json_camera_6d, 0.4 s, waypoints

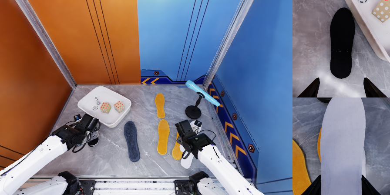R 233 239 700, 27 23 93, 83 43 -35, 56. L -326 211 703, -26 23 94, 86 -39 33, 76. Camera 788, -1 -65 -76
{"right": {"position": [0.233, 0.239, 0.700], "rotation": [0.482, -0.873, 0.079, 0.834, 0.429, -0.346], "gripper": 0.056}, "left": {"position": [-0.326, 0.211, 0.703], "rotation": [-0.440, -0.893, 0.092, 0.859, -0.389, 0.332], "gripper": 0.076}}

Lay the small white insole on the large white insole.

{"right": {"position": [0.250, 0.291, 0.682], "rotation": [0.495, -0.867, 0.062, 0.811, 0.435, -0.390], "gripper": 0.015}, "left": {"position": [-0.326, 0.211, 0.703], "rotation": [-0.440, -0.894, 0.092, 0.859, -0.388, 0.333], "gripper": 0.076}}
